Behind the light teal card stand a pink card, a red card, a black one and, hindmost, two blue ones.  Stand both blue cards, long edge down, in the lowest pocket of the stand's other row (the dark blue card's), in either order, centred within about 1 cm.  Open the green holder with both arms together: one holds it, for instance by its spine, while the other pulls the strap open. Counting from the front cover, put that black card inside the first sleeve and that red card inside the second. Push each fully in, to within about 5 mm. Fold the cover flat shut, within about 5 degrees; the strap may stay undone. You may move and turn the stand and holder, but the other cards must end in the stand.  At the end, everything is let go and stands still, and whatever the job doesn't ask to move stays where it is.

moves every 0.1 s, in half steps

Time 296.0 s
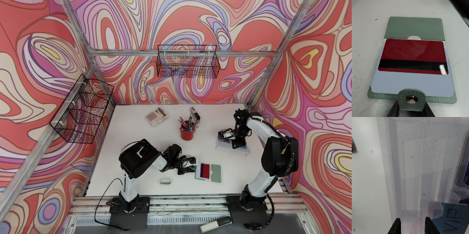C551 R593700354497600491527510596026 L532720327585551491491498400021

R499504496506500498500
R499504496
R499506493503500498500
R500508490
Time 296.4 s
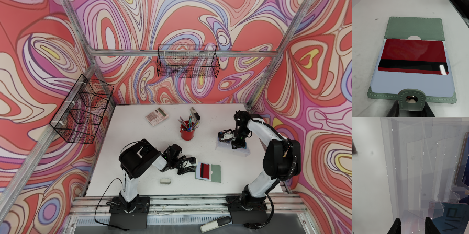C551 R592700353497600494527506596026 L532720327585551491491498400021

R499508488502498496500
R499510488
R499510486499498496500
R502512486499500496500
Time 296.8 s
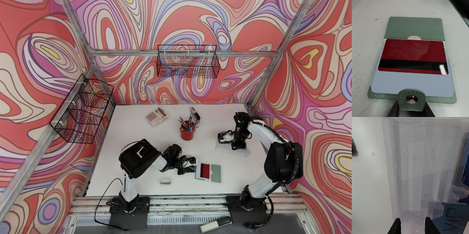C551 R592700352498600497527503596026 L532720327585551491491498400021

R501512489
R503512490
R504512492495500496500
R504512492495500496500
R504512492495498496500
R504512492495498496500
R504512492495500496500
R504510492495500496500
R503512490
